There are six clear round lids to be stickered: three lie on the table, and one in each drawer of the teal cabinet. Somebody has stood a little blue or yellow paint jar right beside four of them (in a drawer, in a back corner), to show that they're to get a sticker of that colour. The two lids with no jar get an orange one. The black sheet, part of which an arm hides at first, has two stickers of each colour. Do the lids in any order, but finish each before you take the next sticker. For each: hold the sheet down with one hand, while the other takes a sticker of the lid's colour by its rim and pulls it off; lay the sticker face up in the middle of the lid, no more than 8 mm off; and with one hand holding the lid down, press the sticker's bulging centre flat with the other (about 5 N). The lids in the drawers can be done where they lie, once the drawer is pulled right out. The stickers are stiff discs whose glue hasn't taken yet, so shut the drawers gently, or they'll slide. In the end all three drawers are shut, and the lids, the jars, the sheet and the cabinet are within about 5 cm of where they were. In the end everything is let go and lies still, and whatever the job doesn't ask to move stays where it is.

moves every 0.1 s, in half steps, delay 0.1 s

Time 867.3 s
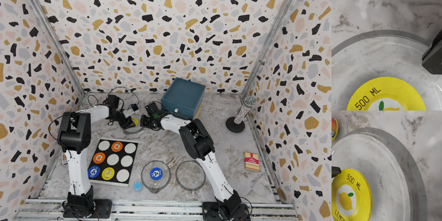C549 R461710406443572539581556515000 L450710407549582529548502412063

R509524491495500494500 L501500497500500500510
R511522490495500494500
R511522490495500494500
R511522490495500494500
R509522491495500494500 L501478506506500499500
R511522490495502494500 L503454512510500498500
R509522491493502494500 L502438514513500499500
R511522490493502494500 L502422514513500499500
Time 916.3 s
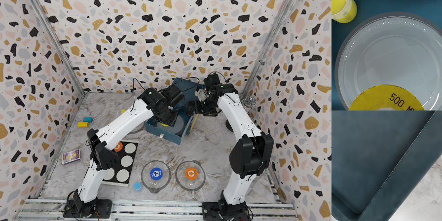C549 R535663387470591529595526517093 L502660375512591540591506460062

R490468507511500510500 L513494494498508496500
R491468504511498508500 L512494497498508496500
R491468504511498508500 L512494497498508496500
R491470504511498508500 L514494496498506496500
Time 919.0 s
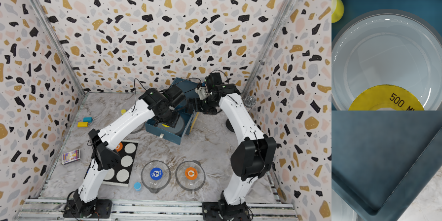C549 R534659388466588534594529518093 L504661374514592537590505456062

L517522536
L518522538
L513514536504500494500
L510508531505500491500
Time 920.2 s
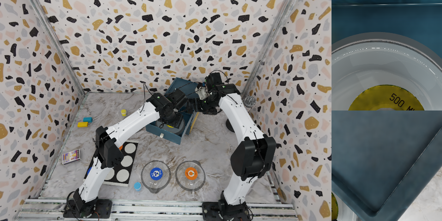C549 R534659388466588534594529518093 L509671381516591539590503456062

L488502497
L485502496
L485502496
L485502496
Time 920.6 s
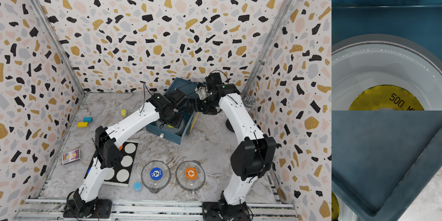C549 R534659388466588534594529518093 L509671381516590540590503456062

L485502496
L485502496
L485502496
L488500497
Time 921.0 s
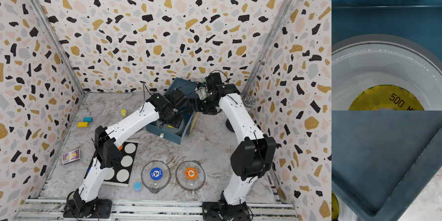C549 R534659388466588534594529518093 L509671381517590539590502456062

L489500496
L492500497
L494500496
L494500496
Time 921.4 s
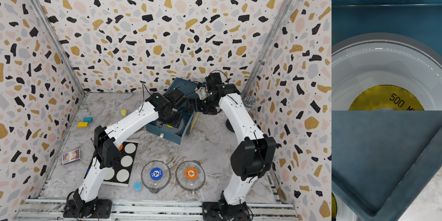C549 R534659388466588534594529518093 L508671381517591539590503456062

L496500497
hold
hold
hold
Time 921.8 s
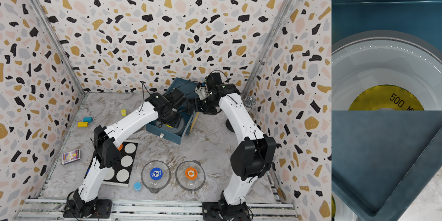C549 R534659388466588534594529518093 L508671381516591538590503456062

L500500500500500500514
L500500500500500500512
L502500499500500500508
L506500499
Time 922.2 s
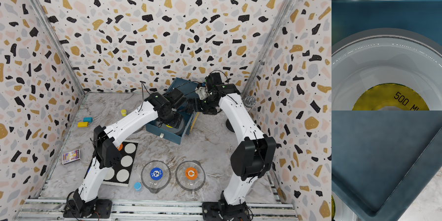C549 R534659388466588534594529518093 L507671381515591538590504456074

L506500499
L507500501
L508464503508500489500
L507426506516500482500
L506408504517500481500
L507392506517500481500
L509392509517500481500
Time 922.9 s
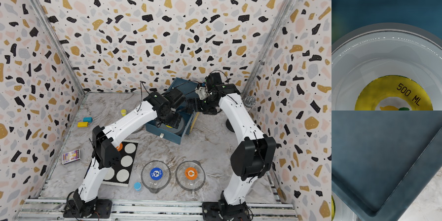C549 R534659388466588534594529518093 L506668380515591538590504456074

L508408512516500482500
L503460512507500492500
L503490512
R496510500501502497500 L509496515503500496460
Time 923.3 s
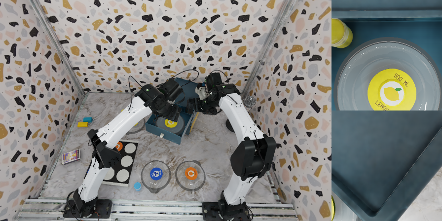C549 R534659388466588534594529518093 L505655379521588543590501456074

R491520500502504495500 L510494517506500493460
R482532500504508489500 L511490519506498490460
R471530500508510485500 L514490520506498490466
R469524504512510483500 L515482522509498487475
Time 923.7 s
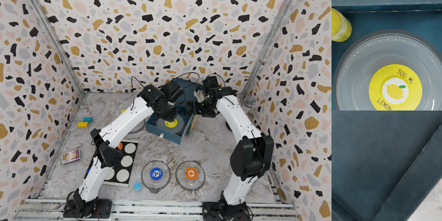C549 R532667387471590531596525515093 L504658379517590540589503455003

R475514507515512484500 L516486521509498487500
R487504510517512490500 L517496523508498489500
R499500512514510493500 L519492522509498487500
R504494509514508498500 L520486524511498486500
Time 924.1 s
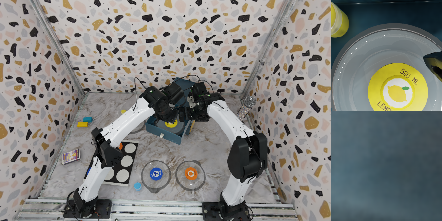C549 R527673387477591534597519513093 L504662379515591538589504455000

R505496506510504498500 L520490524509498487500
R505500502507502497500 L519480522511498486500
R506502499505502496500 L520482524511498486500
R506506495 L519484522511498486500
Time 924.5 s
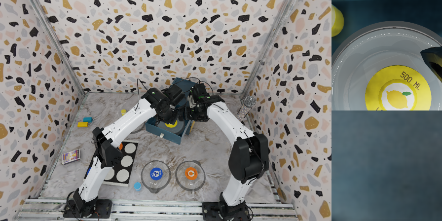C549 R527673389477590538597520513093 L504665379514592537589505455000

R508508489 L519482522511498486500
R509510487497502493500 L517476523513498485500
R510514484494502492500 L519466522514498482500
R512516483492502493500 L517464523514498482500
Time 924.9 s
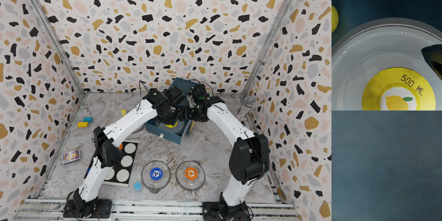C549 R527673389476589540597520513093 L504668379512592536589506455000

R513518481491502491500 L516458521514498482500
R513518481491500491500 L516456521514498482500
R511518481491500491500 L515458517512498483500
R511518481491500491500 L511464515509500487500
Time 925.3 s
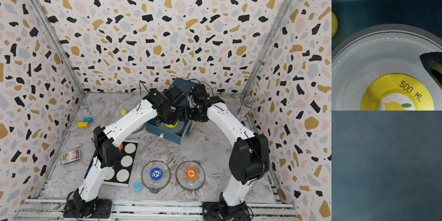C549 R527673389476589540597520512093 L506667381515591539590504456000

R512518483491502491500 L509474509506500490500
R512516483492502493500 L506486504504500494500
R512516483492502493500 L504496500
R510516484492500493500
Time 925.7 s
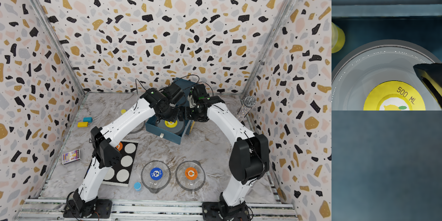C549 R527673389476589540597520512093 L506663382519589542590502456000

R510516484494500492500 L501506497
R510516484494500492500 L501506497
R510516484492500493500 L501506497
R510516484492500493500 L499506498
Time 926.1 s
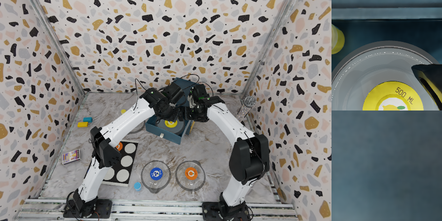C549 R527673389477589540597520512093 L507662382520589542590501456000

R510516484492500493500 L499506498
R510516484492500493500 L499506498
R510516484492500493500 L499506498
R510516484492500493500 L499506498
R510516484492500493500 L499506498
R510516484492500493500 L499506498
R510516484492500493500 L499506498
R510516484492500493500 L499506498
R510516484492500493500 L499506498
R510516484492500493500 L499504498
R510516484492500493500 L500504500
R510516484492500493500 L500504500
R510516484492500493500
R510516484492500493500
R510516484492500493500
R510516484492500493500 L500510500499500503500
R509514487493500494500 L500516500497500504500
R507512488493500494500 L500524500494500505500
R506510490496500495500 L500532500493500508500
